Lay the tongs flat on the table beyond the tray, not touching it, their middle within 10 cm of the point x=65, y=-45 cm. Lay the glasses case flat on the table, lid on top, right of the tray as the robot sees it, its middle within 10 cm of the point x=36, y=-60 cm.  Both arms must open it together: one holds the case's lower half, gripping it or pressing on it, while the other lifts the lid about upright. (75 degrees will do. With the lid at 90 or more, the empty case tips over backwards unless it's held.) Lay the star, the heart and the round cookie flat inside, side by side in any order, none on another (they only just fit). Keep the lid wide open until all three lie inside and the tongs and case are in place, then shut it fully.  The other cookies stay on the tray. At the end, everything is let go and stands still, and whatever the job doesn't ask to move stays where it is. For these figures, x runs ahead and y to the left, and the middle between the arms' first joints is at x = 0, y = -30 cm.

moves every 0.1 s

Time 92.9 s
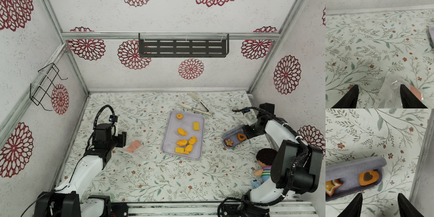C549 R614692382512589544593475525053 L445686372510559580599500487062

R436478518502510510500
R424501523499510510500
R427506530500512509500
R432502534502513507500
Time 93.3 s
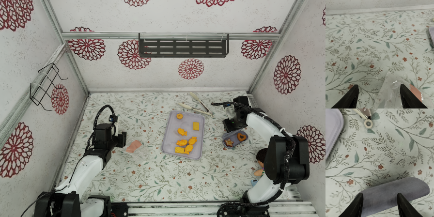C549 R587694389505592539596485524052 L445686372510559580599500487062

R434494538505514507500
R434489541507514506500
R434490540506513506500
R434493538505513506500
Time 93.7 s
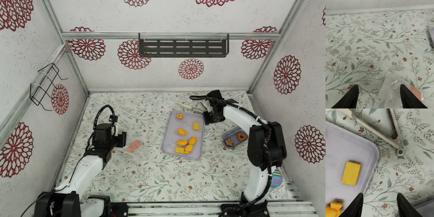C549 R563695401503591541598489517052 L445686372510559580599500487062

R435495536504513506500
R435495535503512506500
R432494539505511507500
R430493543507510507500
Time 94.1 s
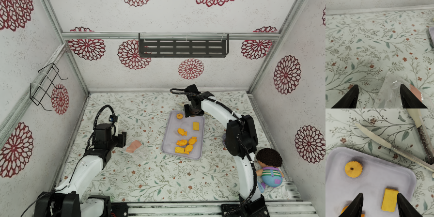C549 R541697413501591542599495510052 L445686372510559580599500487062

R448506531506509506500
R467520518503508504500
R492517504500507501500
R500504507502506501500
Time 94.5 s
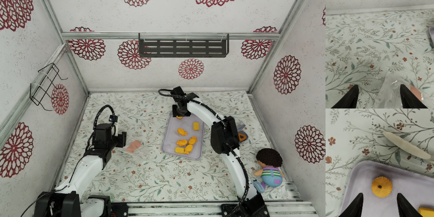C549 R525706418499591542600499505052 L445686372510559580599500487062

R503489509504504501500
R502482510506503501500
R502484510506502501500
R503487508505502500500
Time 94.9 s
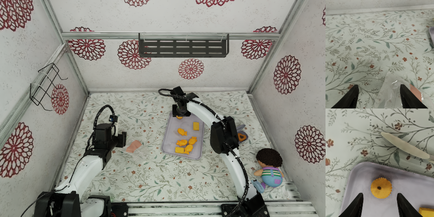C549 R525705419500590543600499503052 L445686372510559580599500487062

R502488507504501501500
R501488506504501501500
R500489506503501501500
R500490505503501501500
